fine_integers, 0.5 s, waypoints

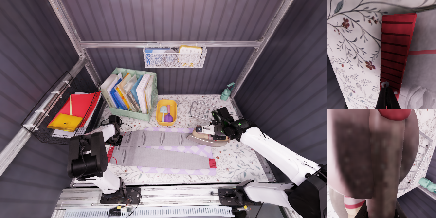R 314 -206 159, 48 -3 -88, 88 -1 48, 24. L 278 428 28, 2 40 -92, -3 -92 -40, 0. Camera -44 80 798, 63 1 -78, 1 -100 0
31379,-20620,15881,19515,19129,4711,2443,27788,42780,2797,-27312,519,-187,0

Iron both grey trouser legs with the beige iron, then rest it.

31379,-20620,12881,19631,18934,4789,0,26794,42169,1997,-27644,464,171,0
